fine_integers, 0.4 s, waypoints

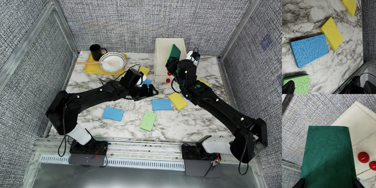R 378 -130 312, 95 18 -25, -6 -68 -73, 56. L 267 -20 161, 25 -71 -66, -14 -70 70, 92. Camera -200 6 900, 54 3 -84, 5 -100 0
37838,-12952,31199,-19804,6781,-14118,5619,26698,-2016,16093,23168,-403,3688,9216

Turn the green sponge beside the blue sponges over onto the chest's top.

47841,-11920,31017,-25333,2485,-14660,1576,20346,-2026,10301,28038,-2756,5020,9244
